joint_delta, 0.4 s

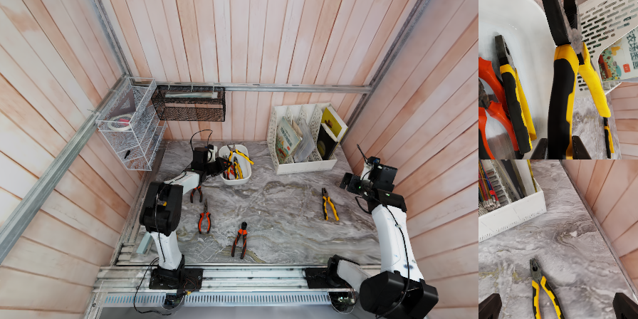R joints -19 62 58 -39 2 2, 303 -417 225, 68 -27 -68, -37 -93 0, 89. L joints -11 108 66 9 37 -42, 470 111 127, 54 -71 -44, -12 -59 80, 17. Camera -121 73 892, 63 -1 -78, -1 -100 1

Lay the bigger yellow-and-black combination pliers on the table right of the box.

R500500500500500500501 L503495513533505501483
